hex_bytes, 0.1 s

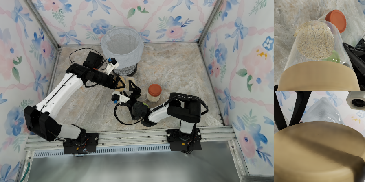R -52 746 423, -33 -6 94, 58 -80 15, 83. L -96 714 418, 69 72 11, 66 -55 -51, 94. Camera 938, 1 88 47, 100 -1 0

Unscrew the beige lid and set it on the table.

8008008008008008004058008008007F97FB7FE03F
